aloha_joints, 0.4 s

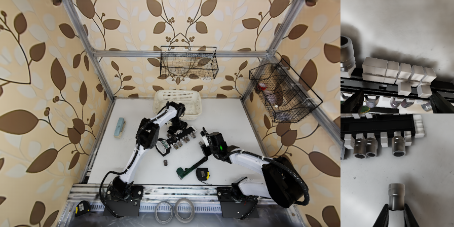R joints 27 75 26 -3 -3 -1, 267 -158 45, 52 32 -79, 50 -87 -2, 19. L joints -34 146 130 -80 18 -81, 362 -5 33, -23 -21 -95, 74 -67 -3, 89. Camera -137 43 890, 62 2 -78, 1 -100 -1
[-0.602, 2.542, 2.265, -1.399, 0.307, -1.419, 0.96, 0.464, 1.304, 0.456, -0.053, -0.044, -0.024, 0.20]

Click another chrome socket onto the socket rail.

[-0.612, 2.572, 2.250, -1.373, 0.316, -1.410, 0.97, 0.677, 1.435, 0.599, 0.008, 0.075, 0.110, 0.06]
